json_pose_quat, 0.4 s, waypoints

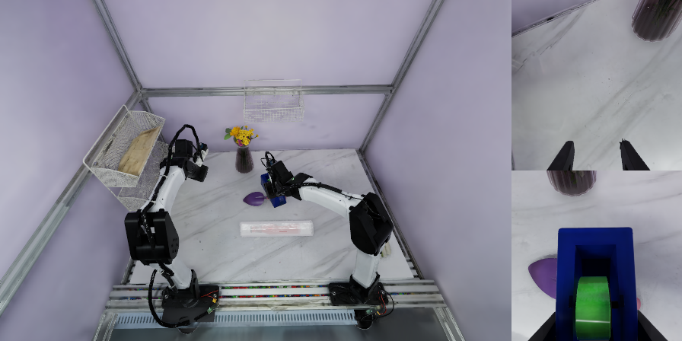R 396 -17 128, 57 20 -79, 36 -93 2, 58. L 439 299 190, 57 -7 -82, -32 -94 -14, 40. Camera -146 61 888, 65 0 -76, -2 -100 -1
{"right": {"position": [0.396, -0.017, 0.128], "rotation": [0.050, -0.930, -0.178, -0.317], "gripper": 0.058}, "left": {"position": [0.439, 0.299, 0.190], "rotation": [0.017, -0.937, 0.176, -0.301], "gripper": 0.040}}

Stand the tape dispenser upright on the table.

{"right": {"position": [0.396, 0.056, 0.168], "rotation": [0.111, -0.888, -0.231, -0.382], "gripper": 0.046}, "left": {"position": [0.465, 0.324, 0.240], "rotation": [0.018, -0.926, 0.067, -0.371], "gripper": 0.039}}
